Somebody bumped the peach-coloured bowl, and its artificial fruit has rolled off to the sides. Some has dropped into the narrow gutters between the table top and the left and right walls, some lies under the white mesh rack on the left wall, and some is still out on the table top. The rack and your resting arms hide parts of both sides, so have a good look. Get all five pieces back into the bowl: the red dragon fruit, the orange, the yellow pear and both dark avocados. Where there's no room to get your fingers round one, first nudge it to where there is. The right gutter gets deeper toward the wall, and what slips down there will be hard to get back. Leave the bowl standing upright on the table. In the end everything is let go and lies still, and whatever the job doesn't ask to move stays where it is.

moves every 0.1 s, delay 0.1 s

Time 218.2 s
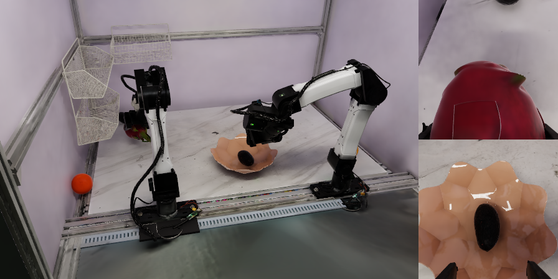C531 R539649497479572566595499532061 L419670557455578543585523548085

hold
R508500506499498499500 L513497495499503500500
R516499511497496498500 L527492490498506499500
R522500514496495497500 L537490485497508499500
R530502518495494495500 L542485479497510499500
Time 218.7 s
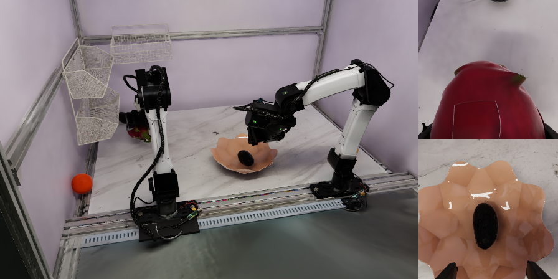C531 R541648498477573564594500533061 L423670556457579543586523545085

R533506518494492493500 L541481477498510499500
R535508517493491492500 L539482476497509499500
R536507516493489492505 L540485476496510499500
R536508513493488492505 L541487474496510499500
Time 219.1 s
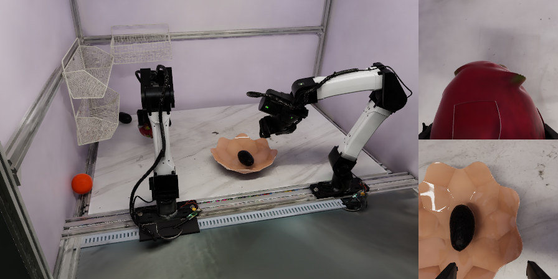C531 R552646505477578559593501536062 L436665552462580547591523535085

R537510512493488491500 L540489473495510498500
R537511510493487491500 L539489472495509498500
R538511509493487491500 L539489473496509498500
R537512508494487492500 L539491472495509498500
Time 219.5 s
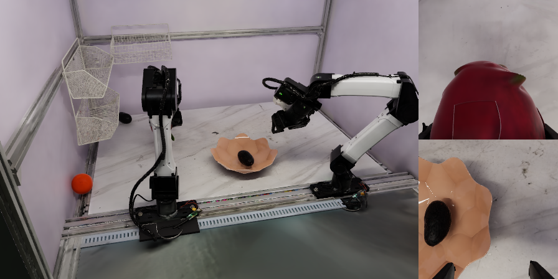C531 R565646510477582553592500540066 L450661548469582549595523523085

R530511504494487493507 L539492471495509498500
R522512501495487494507 L538492471495508498500
R516512500495487494500 L537493471496508498500
R515512501496489495500 L537493470496508498500
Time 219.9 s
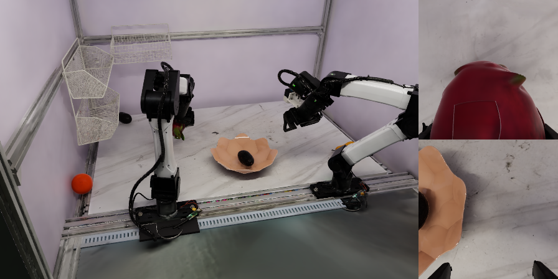C531 R576646513477585548589498545072 L464658542476584550597522510085

R516510502496490496500 L537494470495508498500
R516509502496491497500 L535494471495508498500
R516509502496491497500 L535495471495508498500
R515509501496490497500 L535492472496508498500
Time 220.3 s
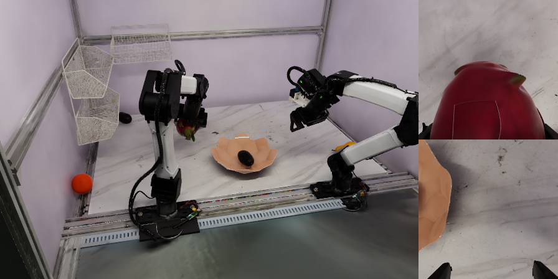C531 R583647515478587545588497548072 L477657536483586549598521497085

R514509501497490498500 L536490474497508498500
R515508502497490498500 L536490475498508497500
R514508502497490499500 L536490477498508497500
R514508502497490499500 L535490477498508497500
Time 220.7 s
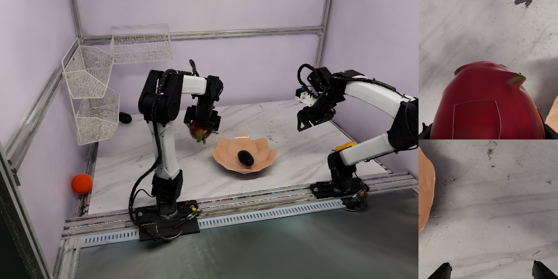C531 R590647517479588543587496550072 L491656529490588547597519484085

R513507502497489499508 L536493477498510497500
R513506502498489500508 L536497477497510497500
R512505503498489500500 L534501477496511497500
R512505504498489500500 L533508478496512498500
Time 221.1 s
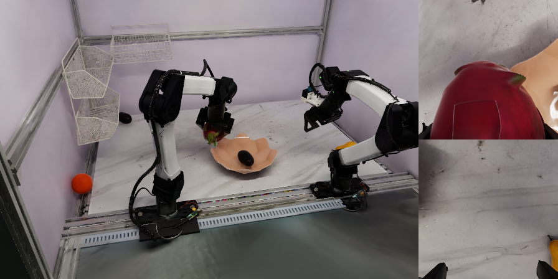C531 R597648517480589540585496552080 L504656523499589546594517470085

R513504505498489501500 L532516480495513498500
R512502505499489501500 L528520483495512499500
R515500507500489501500 L522529486495512499500
R517500507500488501500 L516535488495513500500
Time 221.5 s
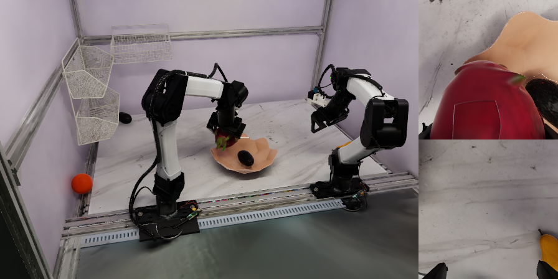C531 R604649518480591536583496555080 L515659517507591542590513458085

R521501508500488501500 L509534491495511500500
R522502508500488502500 L506528494496509500500
R526503508501486502500 L504515497499506499500
R530503509501486502500 L502508498500504499500
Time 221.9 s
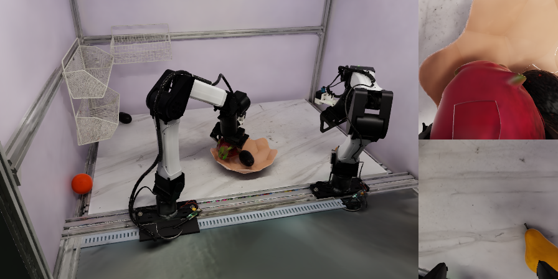C531 R613650520480592533582497558080 L518668515510593536585511449085

R530503509502486502500 L499504498
R530505509502485502500 L498504497499501500514
R532507509502485502500 L497505496499501501508
R530506508503485502500 L496505495499501501506
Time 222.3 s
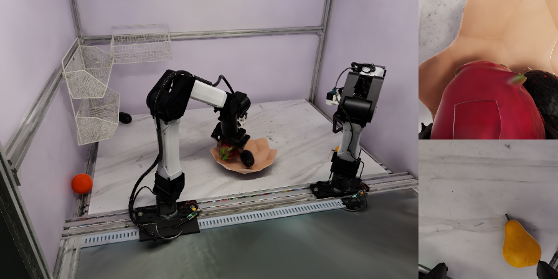C531 R626652523478593529578499563080 L519669516512592537584510447090

R531511508503485504500 L496504496
R531514508503485505500 L496503496
R523513507503487505500 L497500498
R514515506505487505500 L498488496
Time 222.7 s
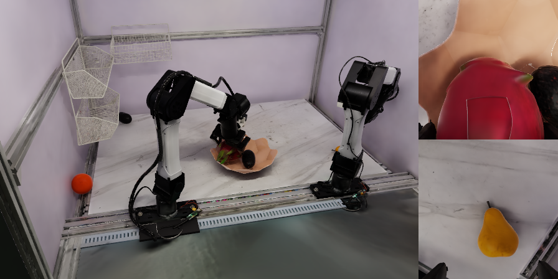C531 R638656524474593525571501570080 L519670515512593536584510446092

R508517506506487506500 L498476494
R504513505505491506500 L499463489500500499500
R501510505504494505500 L502455488
R498503504504496504500 L502457487500500497500
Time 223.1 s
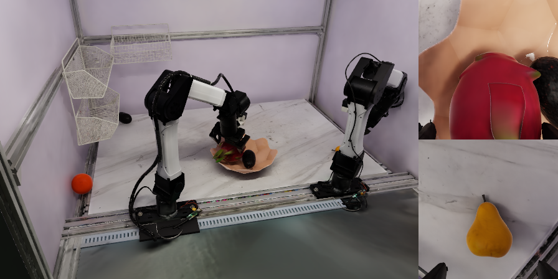C531 R642660525469592524564502577080 L518665513512593535583510445092

R497502503504498504500 L500469487
R497502502503499504500 L499480485497499498500
R497502502503499504500 L501484484496500497500
R497502501502500504500 L503484485497500496500
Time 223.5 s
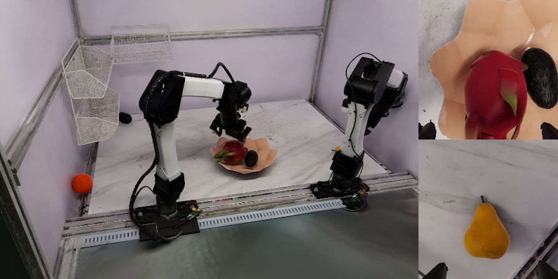C531 R642660526468592525562500578080 L519657510514593535582509444092

R497503501501500503500 L504483487498500496500
R497503500 L505483489499500496500
R497503499 L505484491499500495500
R498502498 L504484492499500495500
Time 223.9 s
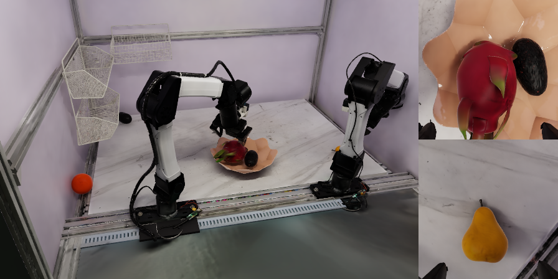C531 R642660526466590527562500578080 L519655506516593532581506442092

R498502498 L504484492499499495500
L504485493500499496500
L505487495500499496500
L504488497500499497500
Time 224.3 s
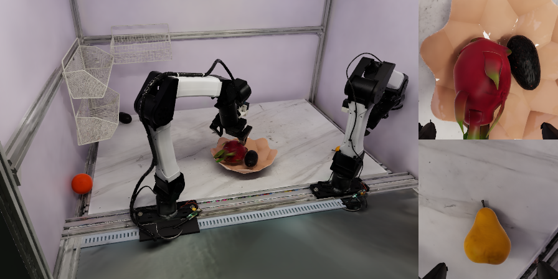C531 R641661526466590527562501578080 L519653504518593532581505442092

L503489499500499497500
L503489499501499497500
L503490500501499497500
L503490500501499497500
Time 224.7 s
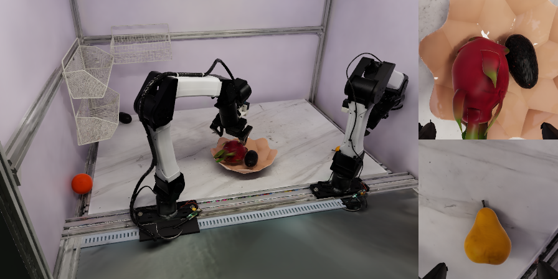C531 R641661526466590526562501578080 L519653503518593531581504441092

L503491500
L502494500
L501498499
hold
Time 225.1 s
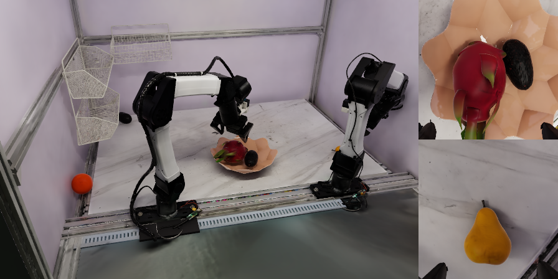C531 R641661526466590526562501578080 L520650504520592532582503442092

hold
hold
hold
R499507501 L485503499502493502500
R496515501 L471505498504487503500
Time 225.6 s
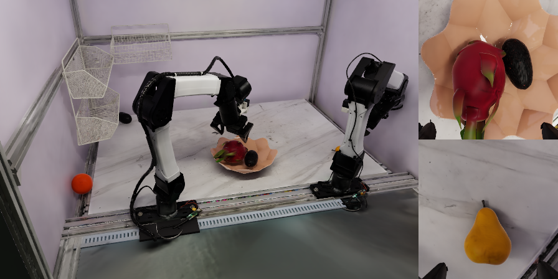C531 R641661526465590526562501578080 L520650503520592532582502443092

R495525502 L457509497505481504500
R494529505 L449512498507477505500
R497522507 L458511501506480505500
R502523507 L458511502506480506500
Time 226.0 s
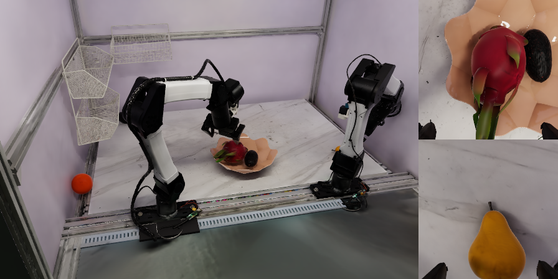C531 R638669525464590525562503578080 L510651501515591538589505455092

R506525506 L456510502507478507500
R505523504 L460510501506481506500
R506522503 L457510499506480507500
R508520503 L453510499506478507500
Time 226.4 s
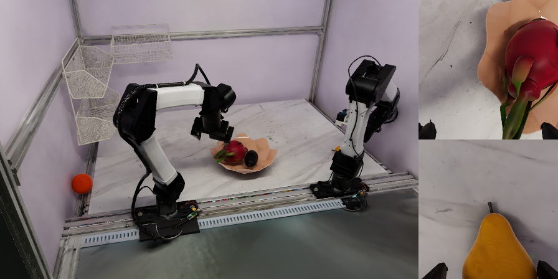C531 R638676525465590525562502578080 L500653500505589545596509472092

R506516502 L459510498505481507500
R506514501 L455510496505480508500
R506511501 L453510496506478508500
R505509500 L458510496505481508500
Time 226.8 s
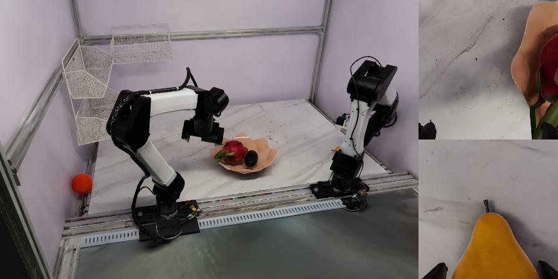C531 R639680525466590526563501578080 L490654499494586550599512490092

R503507500 L455510495505480509500
R503504500 L453509494506479509500
R503503500 L459509494504482509500
R502503499500499501494 L456509492505480509500
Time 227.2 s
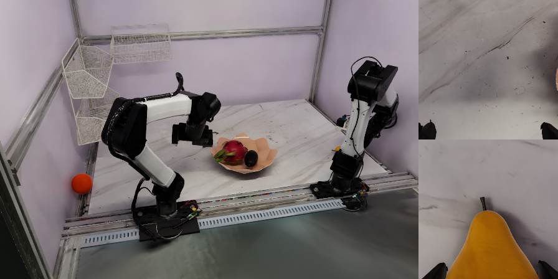C531 R639681526466590527563500578080 L478656498482583552598516509092

R502503499500499501494 L453509492505478509500
R501502500500499501488 L459509493504482509500
R501500501500499500488 L457507492504481509500
R501499502500500500488 L455508491505479509500
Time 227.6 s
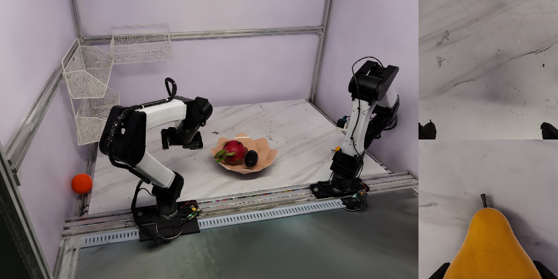C531 R640682525465590526562501578069 L468657496470580552594518528092

R501498502500500500488 L461508491504482509500
R501498502500500500494 L460508491505481509500
R501498502501500500494 L457507491506480509500
R497492501501500500494 L449509489506476510500
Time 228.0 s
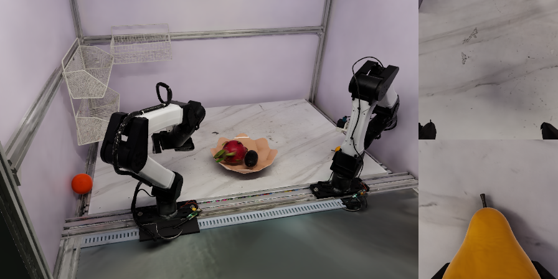C531 R640682525465590526562502578067 L457659494458576549587520545092

R493486500500500500504 L448508488507475510500
R487476499 L450507490508475510500
R482466498 L451507491508475510500
R478464497 L452507491508476511500
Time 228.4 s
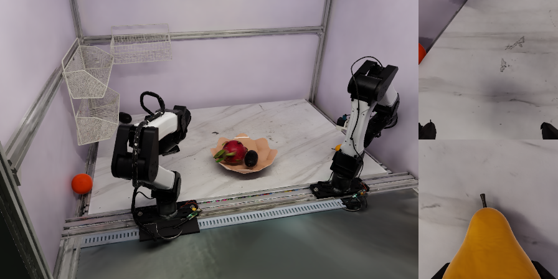C531 R639679525466590526562500579067 L442661490442571541570518569092

R477466494 L453507491507477511500
R482478493498502503504 L454507492507477511500
R487487494498502503500 L455507492507477510500
R491494496498502502504 L456508493507477510500
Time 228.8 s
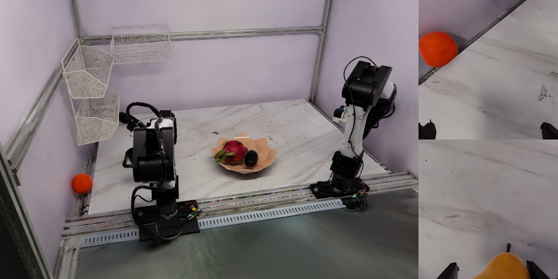C531 R635670525467590527561499579059 L429664487429564528548515586092

R494495498 L456509492507477510500
R495495499 L457509492508476511500
R496495499 L458508493508477511500
R496496500500500500504 L470504495507483509500
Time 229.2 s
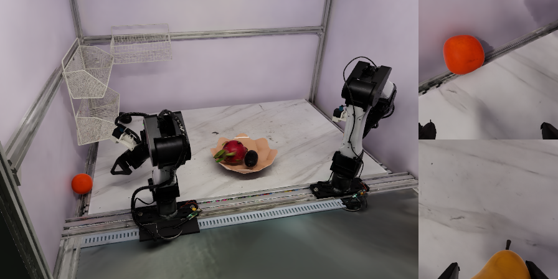C531 R634670524466590526562501578058 L416669484420559512524512596092

R498497500 L473502495507484509500
L475501494508485509500
L475505491506484508500
L480505491504486506500
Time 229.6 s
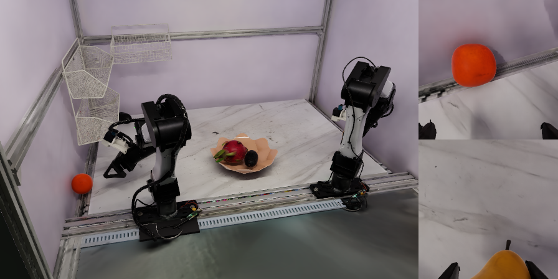C531 R633669524466590526562501578058 L408671484417555503509508599092

L484503492504488506500
L486502492503489506500
L486501493503490506500
L486500493502490506500
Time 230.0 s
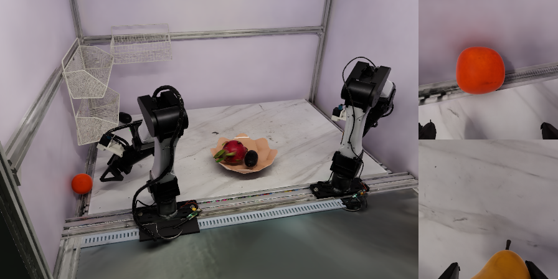C531 R633669524466590526562501578058 L404673483416554498500505600092

L486500493502490505500
L487499493502490505500
L489498494502492505500
L492498494501494505500
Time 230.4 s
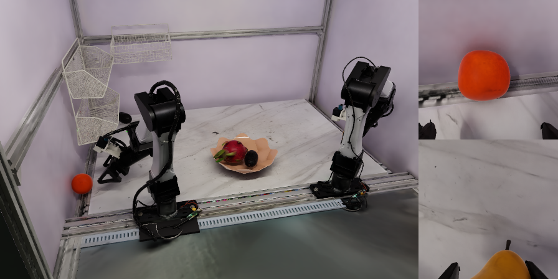C531 R633669524466590526562501578057 L401674483415553494493502600092

L494498494499495504500
L495499493498495503500
L496499493498496503500
L496499492498496503500
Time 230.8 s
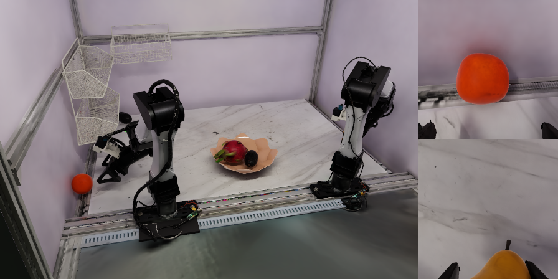C531 R633669524466590526562501578057 L400674483415552493492500600092

L497499493498497503500
L499500495498498502500
L501502496
L501502497
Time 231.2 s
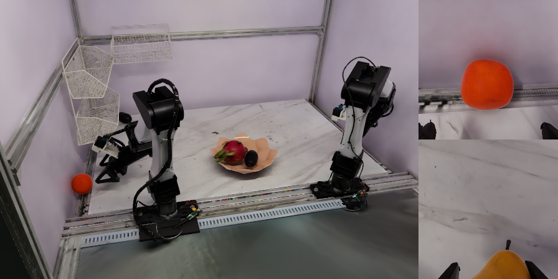C531 R633669524466590526562501578057 L399673482413549490488500599092

L502503498
L502503498
L502503499
L501502500
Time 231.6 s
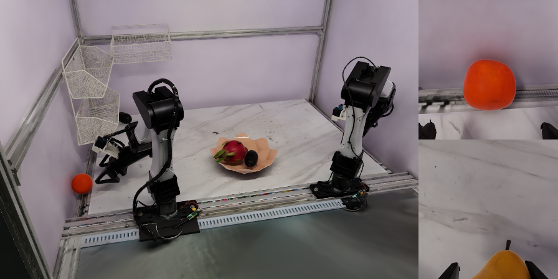C531 R633669524466590526562501578057 L399674481413548489488501599092

hold
hold
R485498500502497503500 L495504500
R470495499503494505500 L490507499
R460494498504493506500 L487509499
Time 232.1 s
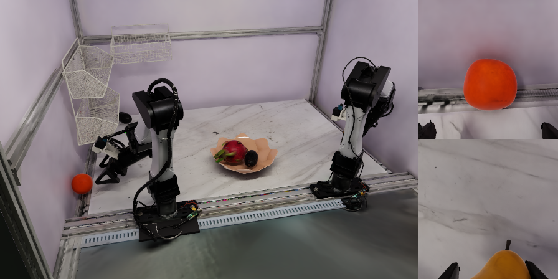C531 R632668525466590527561500579057 L399674480413548488487502599092

R452495494503492509500 L484510501
R449496493502493511500 L480510504503503500500
R450497493501493511500 L478510505503503500500
R450497493501493511500 L477509507504504500500
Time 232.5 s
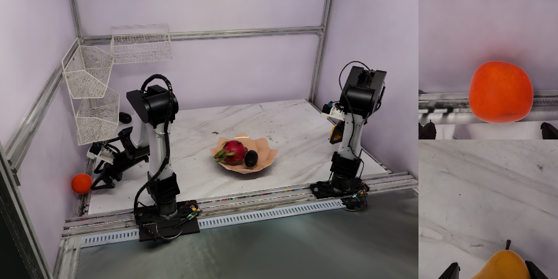C531 R619665525459587529552497585057 L394679477414549484485505599092

R450497493501494511500 L476508509504504501500
R453497494501494511500 L476506509504504501500
R453497496501494510500 L477504510504505502500
R454497498502495510500 L477500512505505502500
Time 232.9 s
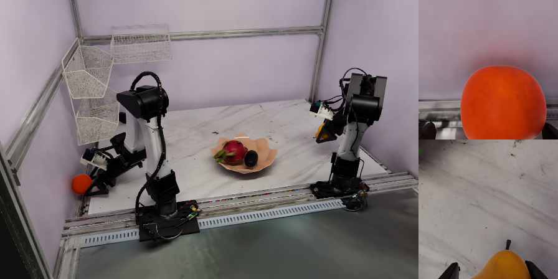C531 R604663524449582526542497591057 L389684476415550484484506599092

R455498499502495510500 L479500512505505502500
R456498500502495510500 L482500511504504501500
R456498502503495510500 L485500510503504501500
R457498503503495509500 L488500509503504501500
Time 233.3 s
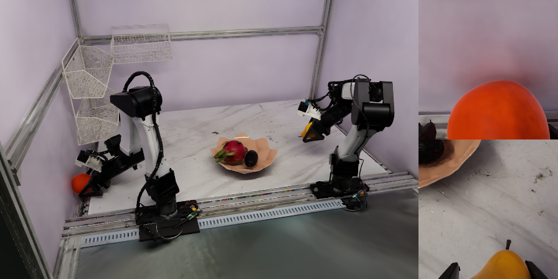C531 R589661522441577523533498594057 L384685476414549485485503599092

R456498503503495509500 L491500509502504500500
R455497505504494509500 L493500509502503500500
R456498505504495509500 L495500509502503500500
R456498506504494509500 L496500508502503500494
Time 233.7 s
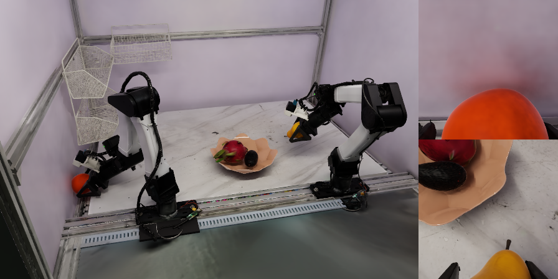C531 R575660521434573518522497597057 L382685477414549486486503599092

R455499507504494510500 L496499508502503499494
R456500508504494509500 L496500507502503499488
R455501507505493510500 L497499506502503499488
R453501507506492510500 L498500504501502500488
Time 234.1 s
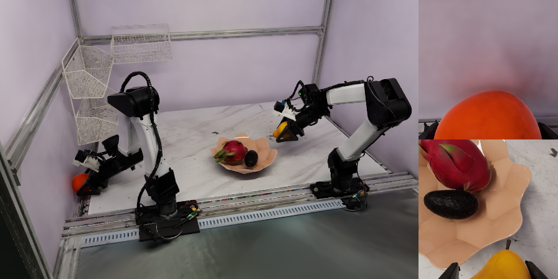C531 R562660521427567512513496599057 L382685478414549488487502599080

R454502507506491510500 L499500502500501500488
R453504507506490510500 L499499501500500500488
R453505508507489511500 L499499501501500501488
R457503508507490511500 L499499501501500500488
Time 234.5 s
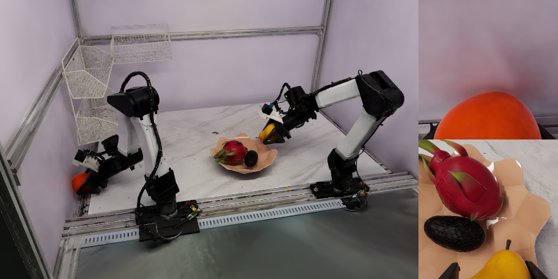C531 R548663521422563505501494600057 L381685478414549489488502599074

R461504508508489512500 L503493500500500500494
R463506509509488513500 L507487500500499501494
R471507508508489512500 L513476500500499501494
R478506507508490511500 L517468499500499501504
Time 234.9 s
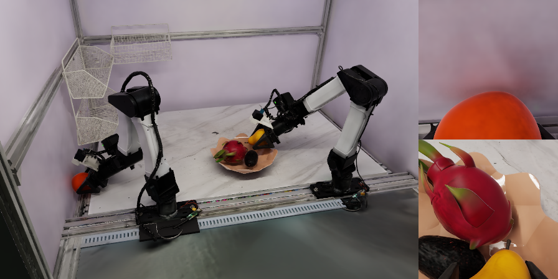C531 R539669521419558497491494599057 L382684479414550490489501599074

R485498507508493509500 L520467497
R490496505507496507500 L521472493498497499500
R493496504506498504520 L516487490496496497500
R495497503505498504520 L511496490496496497500
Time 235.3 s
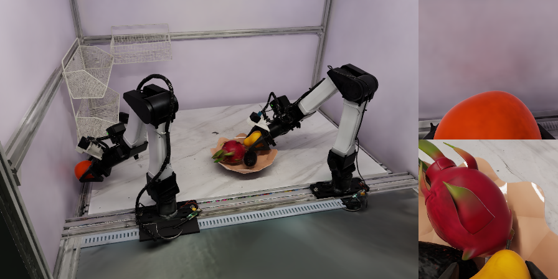C531 R535670522416553494486490599061 L386672481412548494491498600074

R495498502504498503513 L506501491497496498500
R496498502504498503500 L504500493498496500500
R497500501503499502500 L502497495499497501500
R498501501 L501496496500497502500
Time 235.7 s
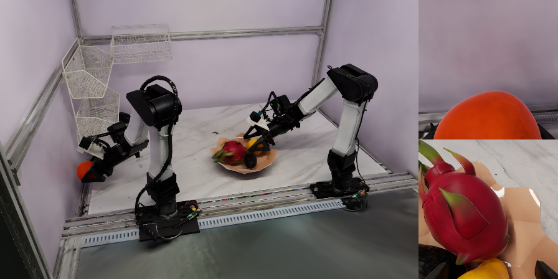C531 R534669523415552494485486598076 L388673479414551491490501600074

R499501500 L501496497500497502500
R500503499 L500496498
R506495499 L500496499
R511487499 L499497499
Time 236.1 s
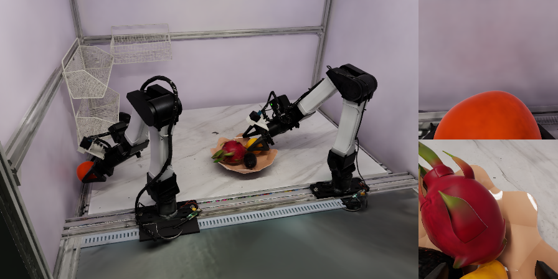C531 R534668523414550495485484598076 L388673479414550489488502599074

R519475499
R524462499499500499500
R520467500
R519475495497498497500
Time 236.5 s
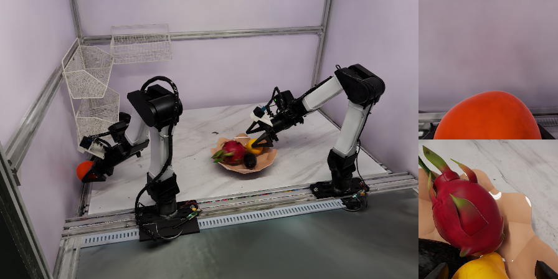C531 R538662523414551496485483597076 L388672478414549488487501599074

R521486488495497495500
R525486487494498494500
R525482488496498495500
R519484489497498496500
